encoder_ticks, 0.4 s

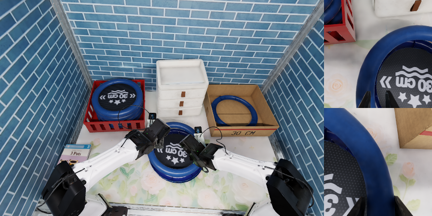R joints 49 95 57 -33 38 35, 301 -119 96, 61 -21 -76, 0 -96 26, 35. L joints -40 83 62 -37 -19 -36, 309 112 161, 58 -7 -81, -2 -100 7, 16. Camera -76 72 885, 62 1 -79, 5 -100 3
2600,3124,2695,1676,2476,2451,35,1596,2997,2748,1630,1830,1643,16

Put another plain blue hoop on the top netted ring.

2600,3149,2684,1677,2495,2456,24,1589,3012,2743,1589,1812,1637,16
